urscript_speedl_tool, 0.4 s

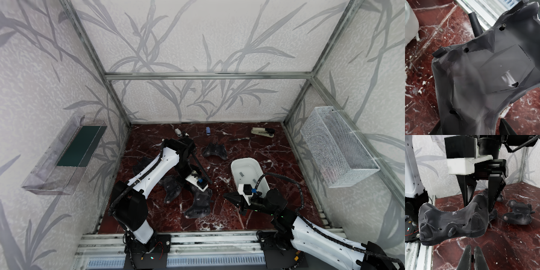R 103 709 231, -96 7 27, 28 9 96, 2. L -29 736 280, 41 85 -34, -66 2 -75, 52. Camera 912, 0 79 62, 100 0 0

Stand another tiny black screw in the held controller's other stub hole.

speedl(in_tool([-0.011, -0.004, 0.029, 0.11, 0.01, -0.08]), a=5) # right
rq_move(255) # right
speedl(in_tool([0.000, 0.000, 0.000, 0.00, 0.00, 0.00]), a=5) # left
rq_move(224) # left
